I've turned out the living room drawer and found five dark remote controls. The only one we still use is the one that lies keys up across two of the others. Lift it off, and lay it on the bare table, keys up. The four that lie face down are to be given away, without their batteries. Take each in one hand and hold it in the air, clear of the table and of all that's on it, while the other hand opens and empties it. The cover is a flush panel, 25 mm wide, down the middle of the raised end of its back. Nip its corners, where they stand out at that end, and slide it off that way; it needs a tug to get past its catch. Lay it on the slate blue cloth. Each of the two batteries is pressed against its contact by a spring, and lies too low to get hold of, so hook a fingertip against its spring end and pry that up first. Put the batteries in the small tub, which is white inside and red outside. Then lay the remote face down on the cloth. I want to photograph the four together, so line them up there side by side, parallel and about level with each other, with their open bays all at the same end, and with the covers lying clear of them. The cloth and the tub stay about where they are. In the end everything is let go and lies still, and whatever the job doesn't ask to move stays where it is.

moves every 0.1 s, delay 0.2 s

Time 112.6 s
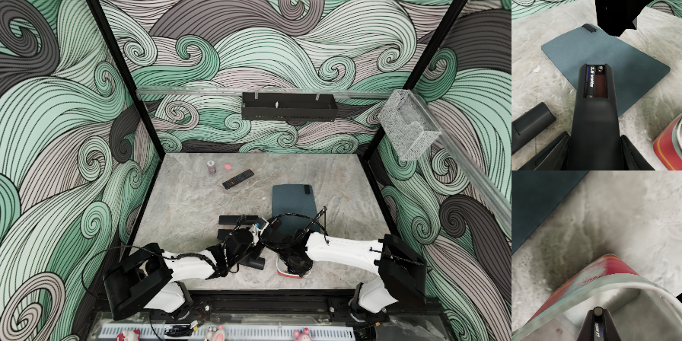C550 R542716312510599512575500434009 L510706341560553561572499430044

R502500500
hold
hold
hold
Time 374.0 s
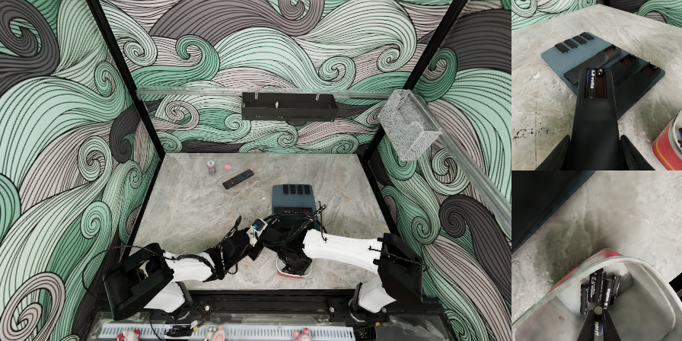C550 R541712312514599510577496436009 L510705341563547562570500428044

R504504501502503502500
R503503501502502502500
R503501502502502502500
R501498502502502502500
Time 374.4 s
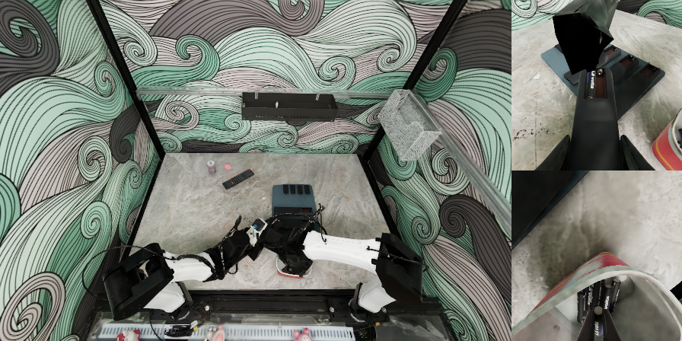C550 R542715311514599510576496436009 L510705341563547562570500428044

R501497502502502502500
R502496502502502502500
R502496501502502502500
R503496501502502501500
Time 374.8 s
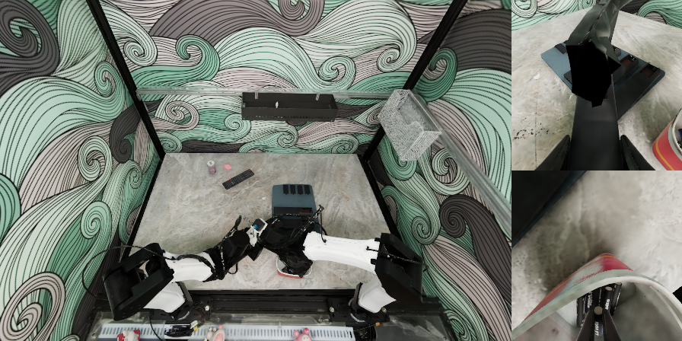C550 R542715312513599510576496436009 L510705341563547562570500428044

R502495502502502502500
R500495502502502502500
R500496501
hold
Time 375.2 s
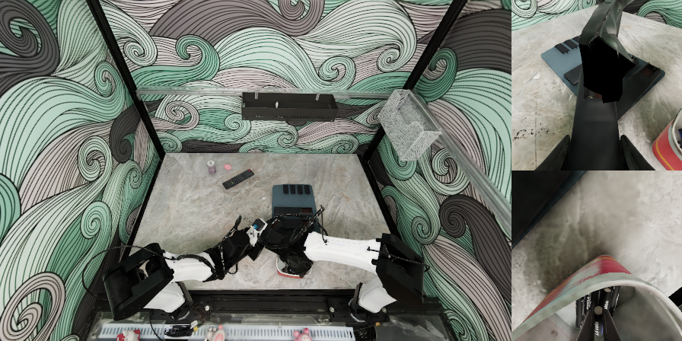C550 R543715312513599511576498435009 L510705341563547562570500428044

hold
hold
R500500499500500500514
R500500499499500500509
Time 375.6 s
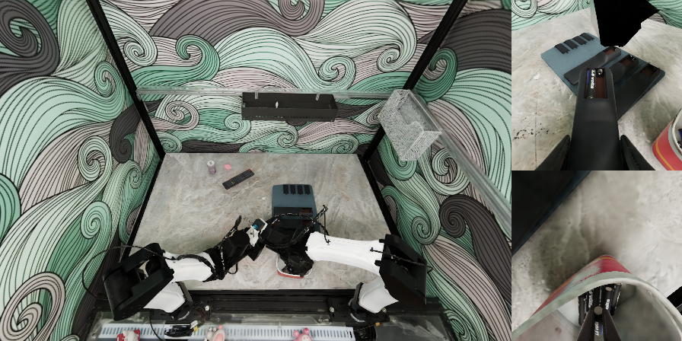C550 R542715312512599512575499434009 L510705341563547562570500428044

R500500499500500500505
hold
hold
hold
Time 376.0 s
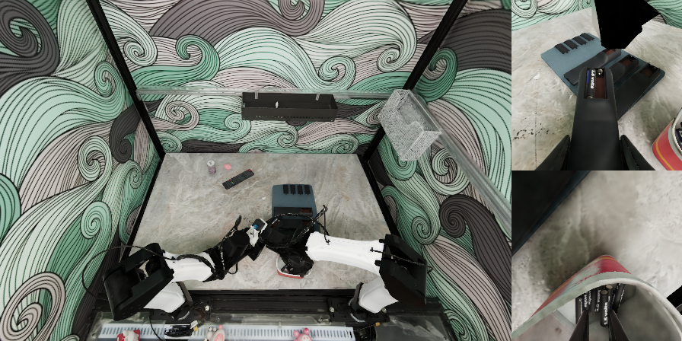C550 R542715312512599512575499434018 L510705341563547562570500428044

hold
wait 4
R499487499499500500492
R498474498499500500492
R494455502501499503500
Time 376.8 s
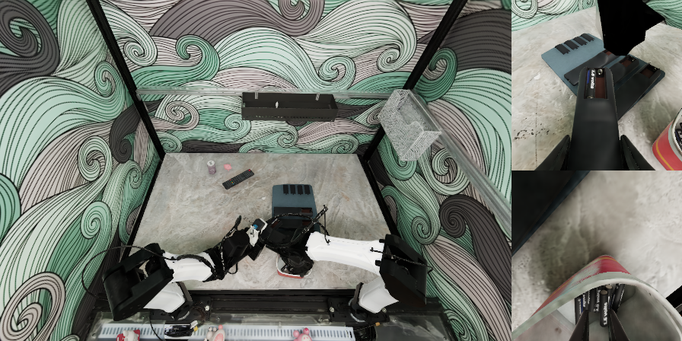C550 R543714312512599512575499434015 L510705341563547562570500428044

R491442506502499507500
R490452518503498510500
R490468527503497511500
R491484530502497511500
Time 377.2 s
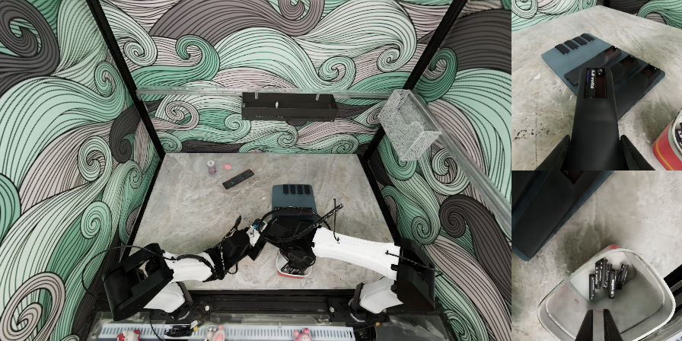C550 R539699315504599517574508434011 L510705341563547562570500428044

R484489534503495513500
R475487539505493518500
R471486540507493519500
R468487542507493521500
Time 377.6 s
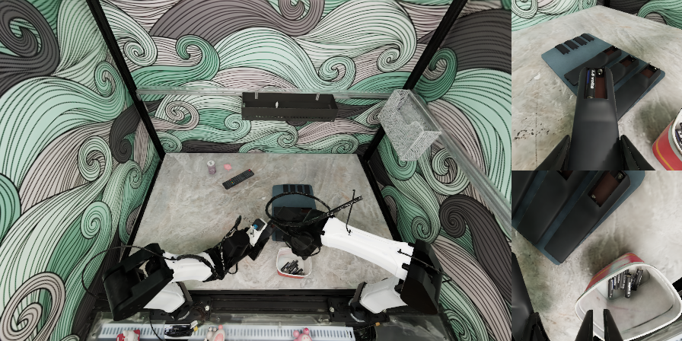C550 R540696324496598519572515433011 L510705341563547562570500428044

R465488541508492521500
R465489540508493520500
R468491533507493516500
R468496525506493514500
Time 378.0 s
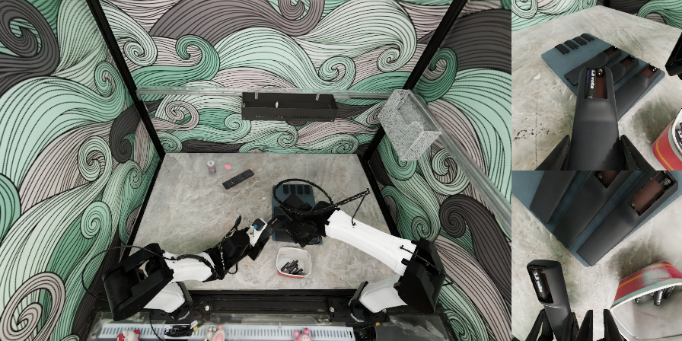C550 R536695335481595524570530435011 L510705341563547562570500428044

R469499521506494513500
R470501518505494513500
R474504516504495511500
R478505513503496509500
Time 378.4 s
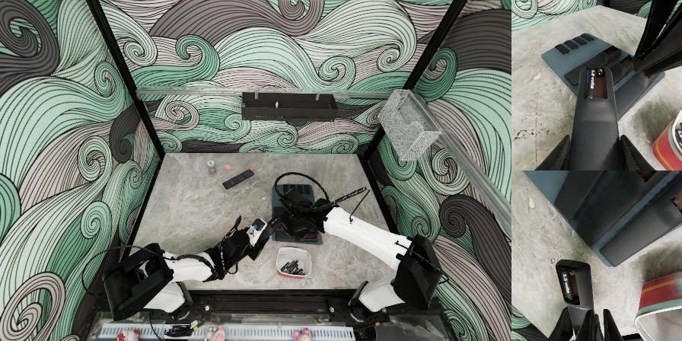C550 R530695340472592527568539439011 L510705341563547562570500428044

R479504512504496509500
R480504512504496509500
R480504512504496508500
R481503512503497508500
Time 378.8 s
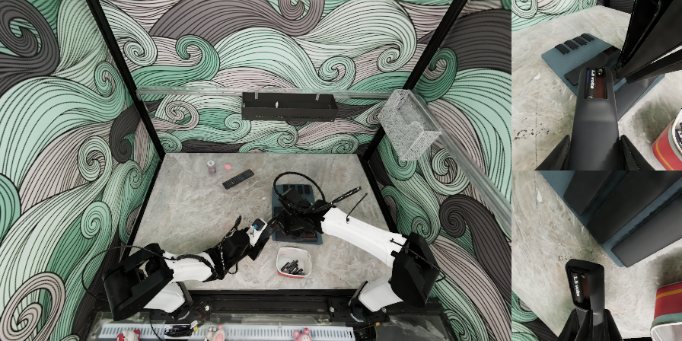C550 R528698341467590529567544440011 L510705341563547562570500428044

R483501510503497507500
R486500508502497506500
R488499507502497505500
R489499507502497505500
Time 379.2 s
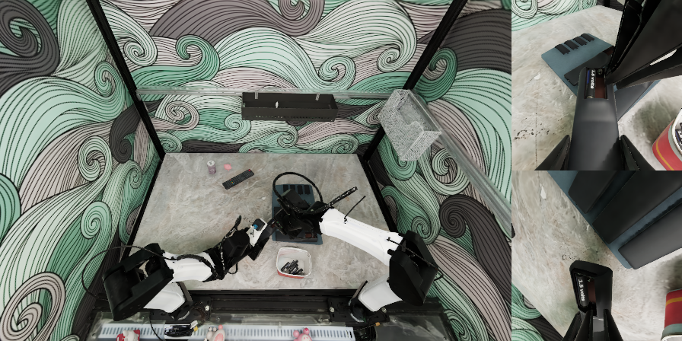C550 R526699343464589530566546441011 L510705341563547562570500428044

R489499507502497504500
R491500506501498503500
R494500504501498502500
R496498503
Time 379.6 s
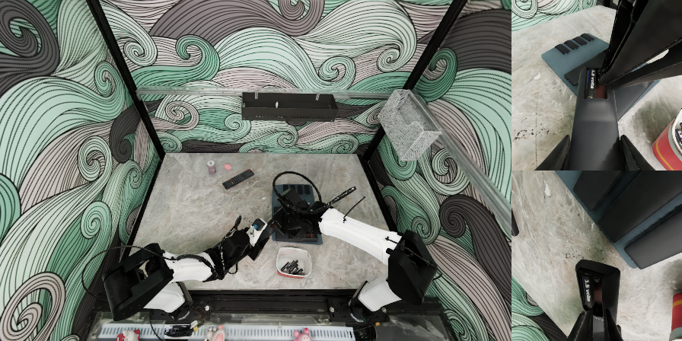C550 R524699344462588530566548442011 L510705341563547562570500429044

R497496502
R499497501
R500497501
R500497500
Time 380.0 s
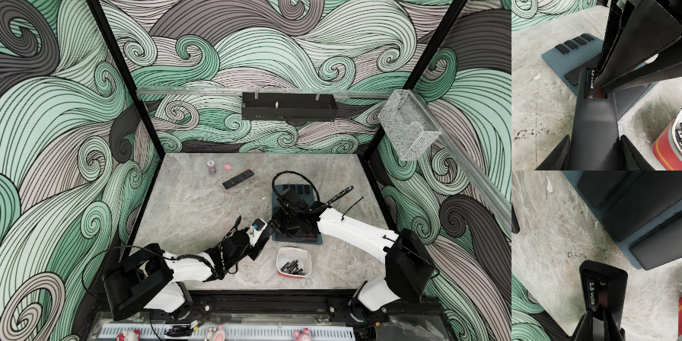C550 R523699344460587530566549443011 L510705341563547562570500429044

R500497500
R500498500
R500498500
R500498500
R500498500
R500498500
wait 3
R498501501
R496502502500499499500
R495505503
R496510503498499497500
R498514502497499497500
R498515502497499496500
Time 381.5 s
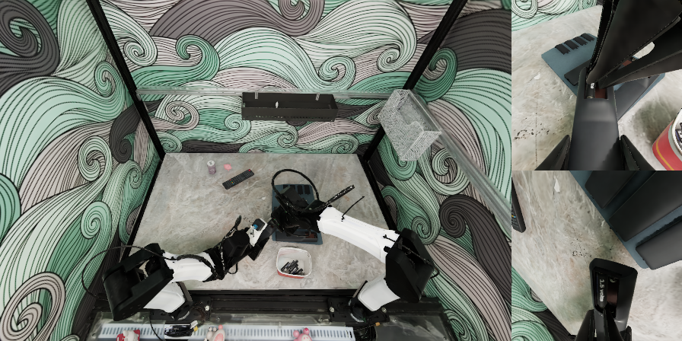C550 R522698345460586530565550444011 L510705341563547562570500429044

R498514501497499497500
R497512501498499497500
R498512500498499497500
R499512500498499497500
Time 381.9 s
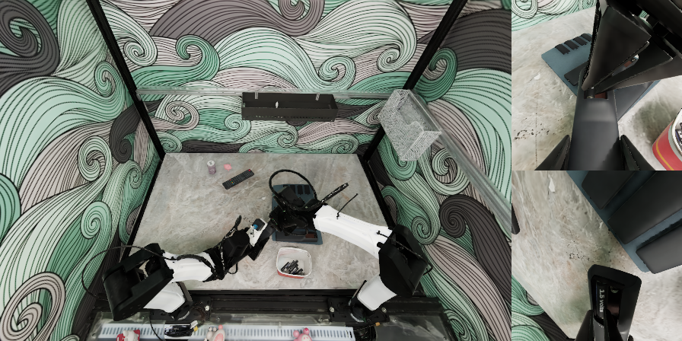C550 R521700346461588529567548443011 L510705341563547562570500429044

R500511500498499497500
R500511500
R500510499
R500509499 L502498500
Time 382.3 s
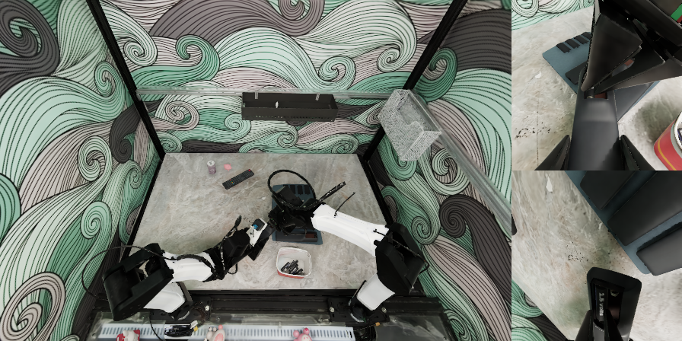C550 R521701347462588528567547443011 L510705341562547562570500429044

R500509499 L502498500
R501509499 L502498500
R501508499 L502498500
R501507499 L502497500
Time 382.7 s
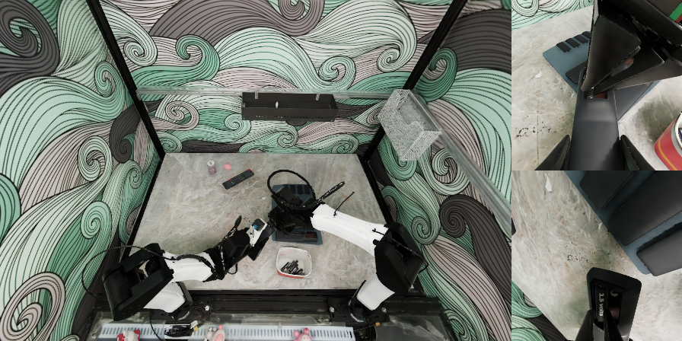C550 R521702347462588527567547443011 L510706341562548562571501429044

R501505500 L502496500
R501503500 L503496500
R501502500 L503496501
R501502500 L502496501
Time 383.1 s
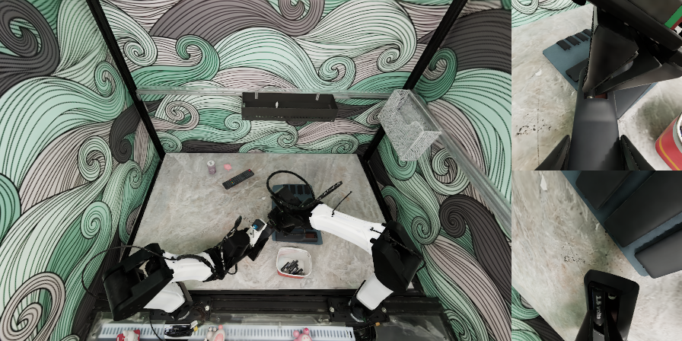C550 R521703347463589527568546443011 L509706341562549562571501429044

R501502500 L502496501
R501502500 L503496500
R501502500 L503496500
R501502500 L503496501
R501502500 L502496501
R501502500 L502496501
R501502499 L502496500
R501502499 L502496500
R502502498 L502496500
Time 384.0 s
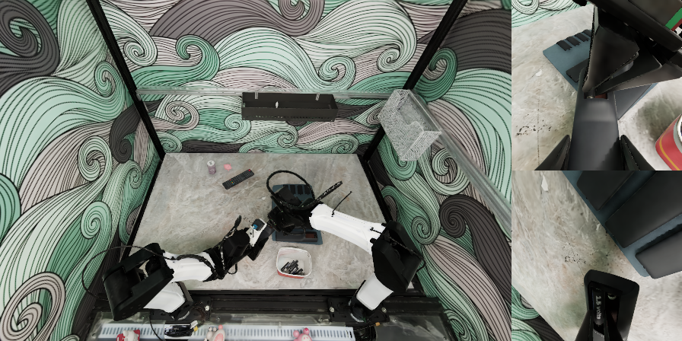C550 R521703347463589527568546443011 L509706341562548562571500429044

R503502498 L502496500
R503503497 L502497500
R503504497 L502497500
R503504497 L502497500
R503503497 L502496500
R503503497 L502496500
R503503497 L502496500
R503502497 L502496500
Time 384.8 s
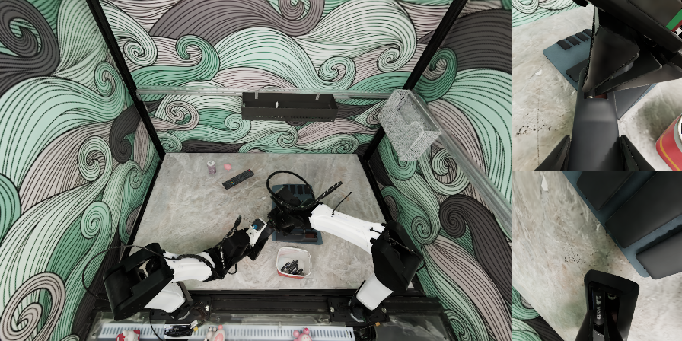C550 R520703347463589527568546443011 L509706341562549562571500429044

R504502497 L503495501
R504501498 L503494501
R504501498 L503494501
R503501498 L502494502
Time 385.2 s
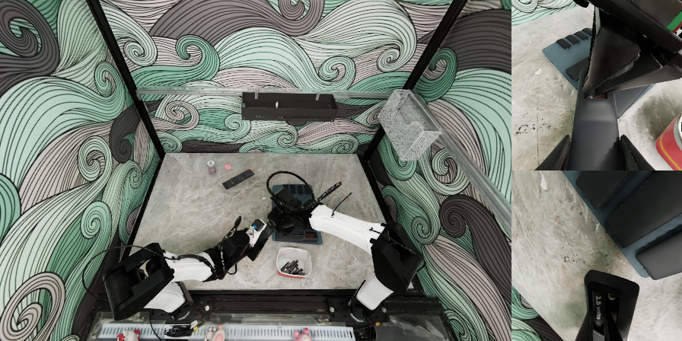C550 R521704347462589527568546443011 L509707341562549561570500429044

R502501498 L502494502
R502501498 L502494502
R502501498 L502494502
R502501498 L502494502
R502501499 L502494502
L501495502
L501495503
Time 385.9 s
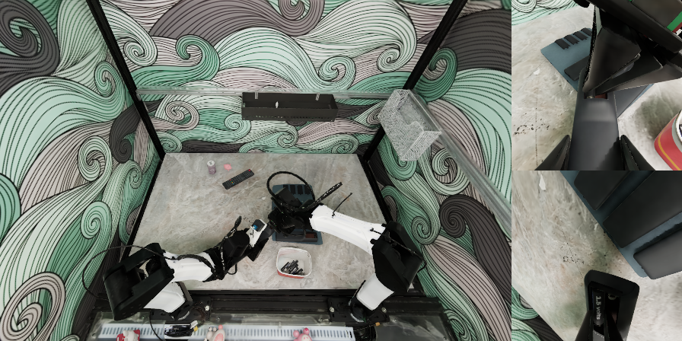C550 R521704346463589527568546443011 L509707341562549561570500429044

R501499498 L501495503
R502497497 L501495503
R502497498 L501495503
R501497498 L501495503
R500498499 L500496503
R499499499 L500497503
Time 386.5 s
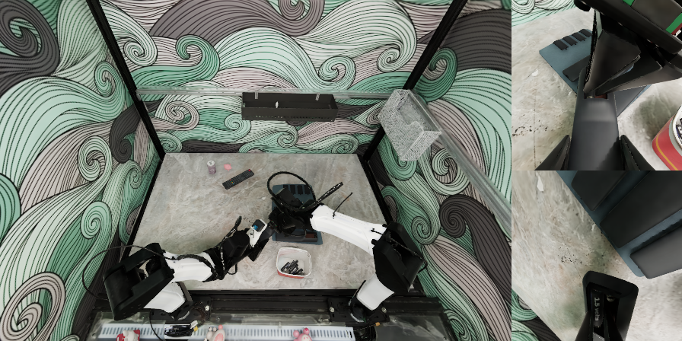C550 R522703346464589527568545443011 L510706341563548561569500428044

R499500501 L500497503
R498501501 L500497503
R498501501 L500496503
R498501500 L500497502
R498501500 L500497502
R498501501 L500497502
R498501501 L500497502
R498501501 L500497502
R498501500 L500497502
R498501500 L500497502
L500497501
L500498501
L500498501
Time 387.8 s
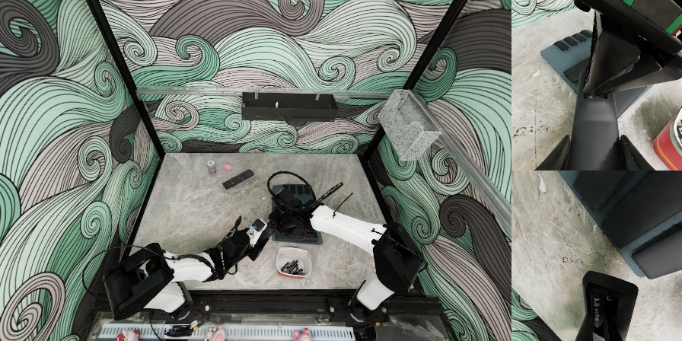C550 R521703346463589528568546443011 L510706341563548561570500428044

L501498501
L501498501
L501498501
L501498500
L501498500
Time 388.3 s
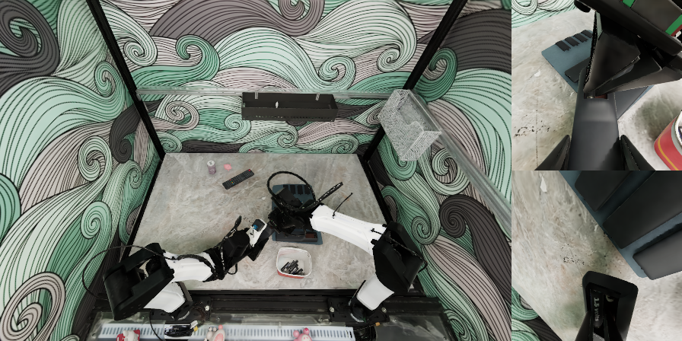C550 R521703346463589528568546443011 L510706341562548562570500429044

R500501499499500500495 L501498500
R500501499499500500495 L502497500
R500500499499500500495 L502497500
R500500499500500500495 L502497500
R500499500500500500495 L502497500
R500499500500500500506 L502496500
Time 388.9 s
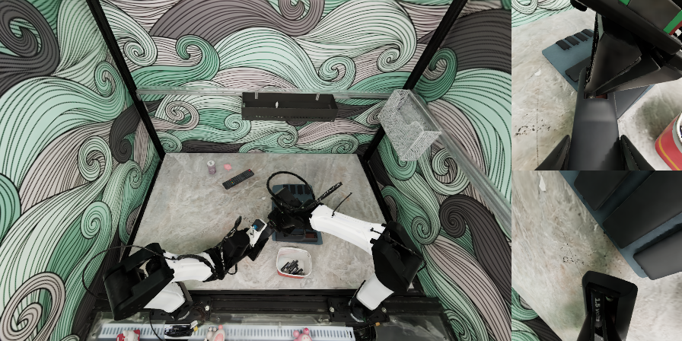C550 R521704346463589527568546443009 L509706341562548562570500429044

L502497500
L502497500
L502497500
L502497500
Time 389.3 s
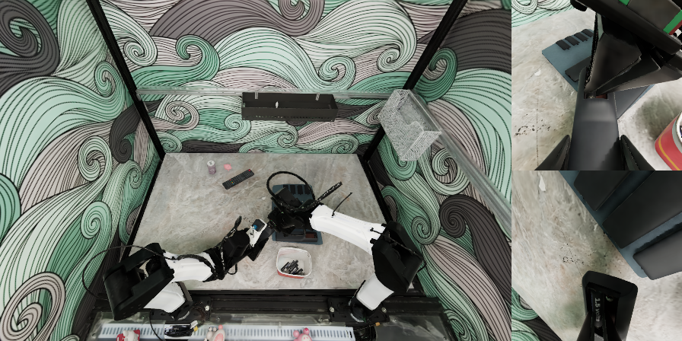C550 R521704346463589527568545443009 L510706341562548562570500429044

L502497501
L501497501
L501496501
L502496501
L502497501
L501497501
L501497501
L501497501
R501496500499500502500 L501497501
R502493499497500503500 L501497501
R503489499497500504500 L501497501
R505485499497500504500 L501497501
R506482498498500503500
R506478498
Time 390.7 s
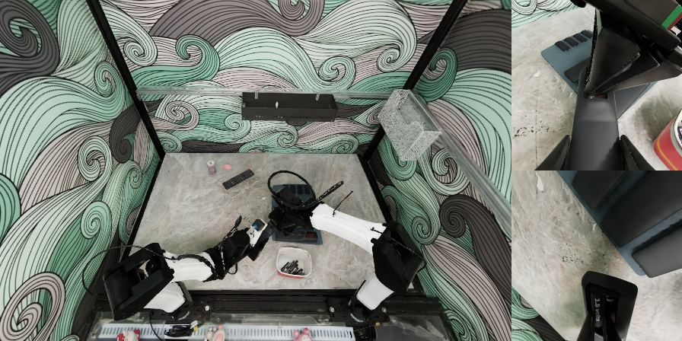C550 R522703346462589524567545441009 L510706341563548561570500428044

R505475496
R505473494 L498503500
R505472492 L496506500
R504470491 L495509500499498503490
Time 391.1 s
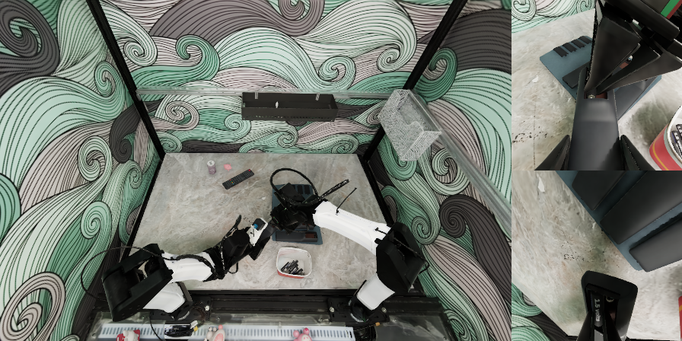C550 R523699346462590523567544440009 L511703341565545561569499427044

R503474493502499502500 L494512499498498505490
R501479494502499503500 L492515499497498506490
R500482496502499503500 L492516499497498506490
R499483496502499503500 L491517500497497506490
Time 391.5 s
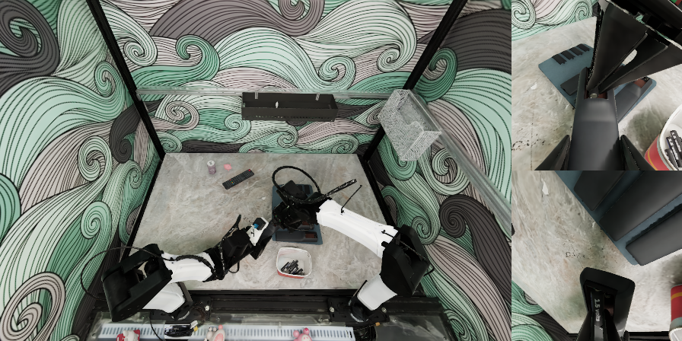C550 R524696345463590523567543439009 L513701341567541561568498427044

R499483496502499503500 L491516500497497506490
R499483496502499503500 L491516500497498506490
R498483497502499503500 L491516500497497506490
R498486499503499503500 L492516499496498506490
R497491503504500502500 L494514497496499504490
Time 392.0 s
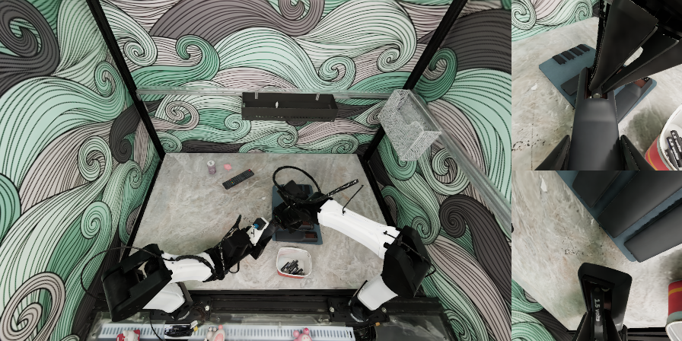C550 R525694343462590521567542439009 L512701342566542563569500428044

R494494507504500503500 L499513493495503503490
R494495508504500503500 L502511491496504502490
R494496509504501503500 L503509492496504501490
R495496508504501502500 L503506493497504500490
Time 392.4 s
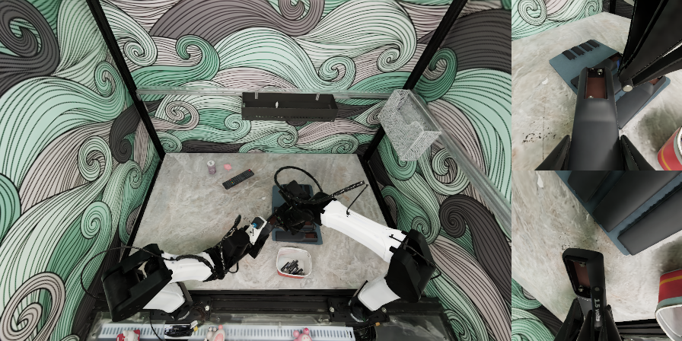C550 R526693342462590520567542439009 L510703343561545565572502431044

R496497507503501502500 L503504494498504500490
R498498505 L503502495
R499499503 L501502497
L500502498
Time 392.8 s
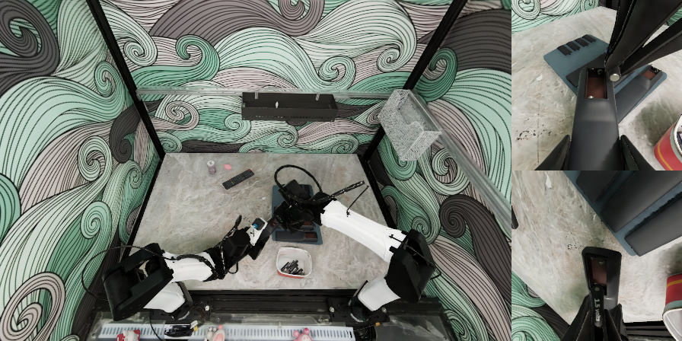C550 R524692343460589523566545440009 L511705341563546562570500429044

hold
hold
hold
hold
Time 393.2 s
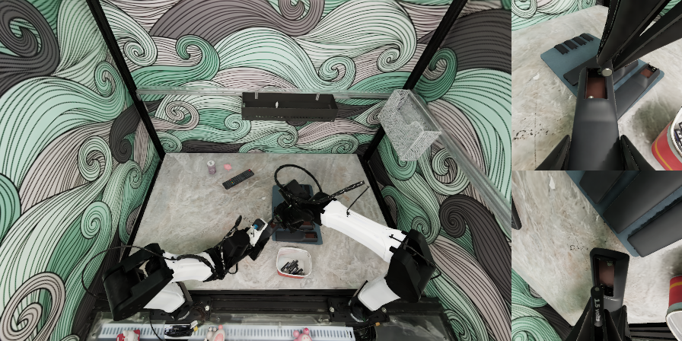C550 R524692344460589523566546440009 L510705341563547561570500428044

hold
R510500493498500497500
R518498486497501494500
R529498475494502489500
R537497467492503485500
R533500469492503486500
R530506463490503484500
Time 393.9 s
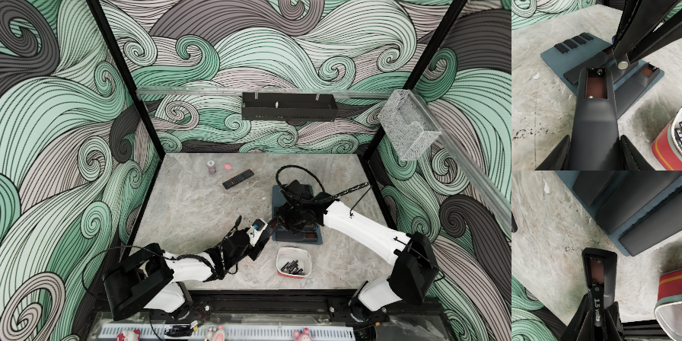C550 R529690340466591522568540438009 L510705341563547561570500428044

R528510458489504483500
R524510461490504484500
R523513458490505484500 L506498510500504501490
R524517456489506482500 L513497519499508502490
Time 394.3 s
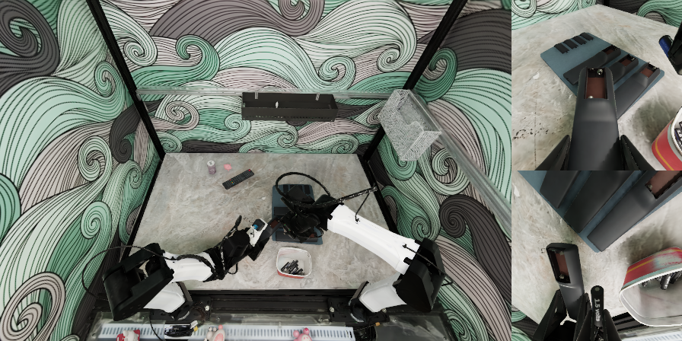C550 R534690330478596516571527435009 L510705341563547561570500428044

R523517459490506483500 L516495522499509501490
R523520461489506483500 L524490527499514501490
R523521464490507483500 L529490527498518502490
R521521465490506483500 L529493528497519503490
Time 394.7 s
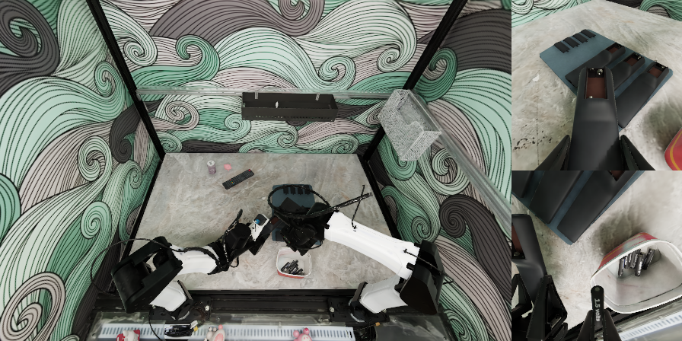C550 R535692320487599510571516432009 L513706348565550558566501425044

R518527474491505485500 L530494527496521504490
R516532485493504487500 L530496525495522505490
R516535492494503489500 L528498524495522505490
R514536494496502492500 L527499524495522505490
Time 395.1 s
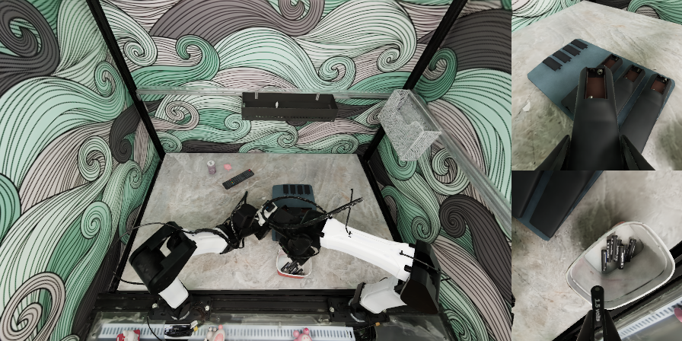C550 R536696313495600505570507429009 L521704360571553547555501416044

R513537495497501493500 L525500523495523506490
R513536495497501494500 L524500521495522506490
R515537493498501494500 L524499521495522506490
R518537491498501495500 L523500520494522507490
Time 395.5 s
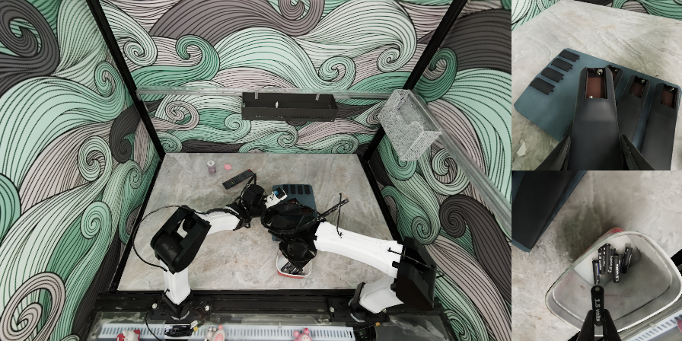C550 R537705313498600504569504428009 L530703373575557533539502408044

R520536490498501495500 L521501519494522507490
R516525492498500495500 L519503518493521507490
R511514495498500496500 L515504513493520507490
R509508496498500496500 L513504509492519506490
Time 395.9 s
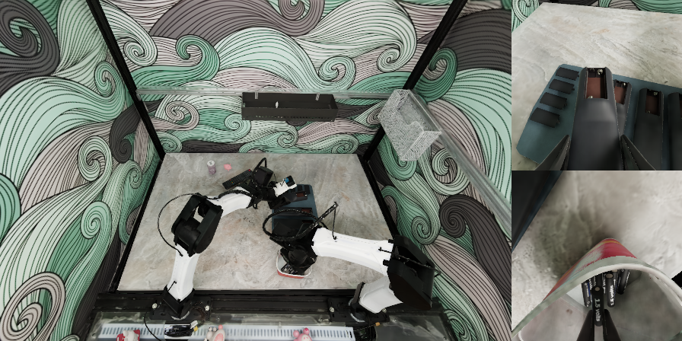C550 R540714311499600503569503428009 L539702385576561520522505403044

R512508494498500495500 L509504504492516506490
R514508493497500494500 L505507499492514505490
R514508493497500493500 L502510495492511504490
R514507493497500494500 L500511492492510503490
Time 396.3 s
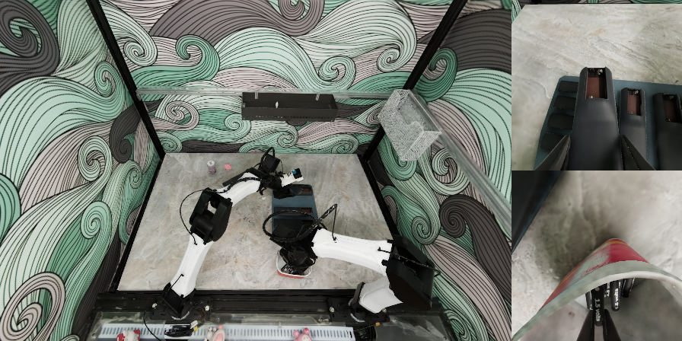C550 R538714312497600504569505428009 L545703393575565510509506401044

R512506494497500494500 L499510492492508502490
R509505495498500496500 L500506494493507501490
R505503497499500497500 L500503496494506500490
R503501499 L500502496494506500490
